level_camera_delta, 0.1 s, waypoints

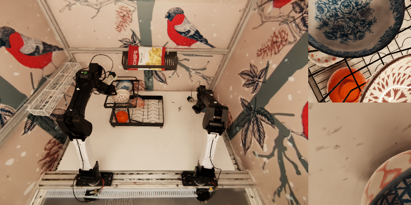R 364 808 608, 17 97 15, 75 -23 62, 40. L -255 592 587, 38 85 36, 88 -21 -43, 6. Camera 861, 1 76 65, 100 -1 0

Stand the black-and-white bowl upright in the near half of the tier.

R501503502501499500499 L500520502497500500494
